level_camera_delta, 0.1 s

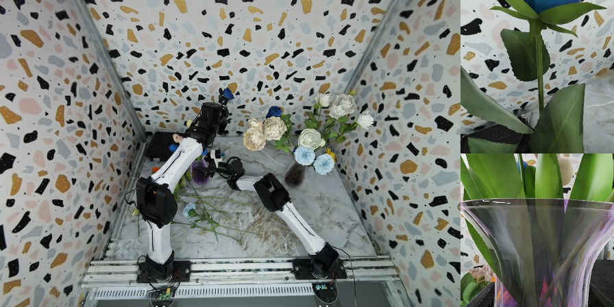R -149 732 560, -94 -33 3, 4 -1 100, 75. L -52 544 668, 11 38 92, 91 33 -25, 8. Camera 881, 1 76 64, 100 -1 0

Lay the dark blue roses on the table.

R500500500500500500494 L500502500500500500492
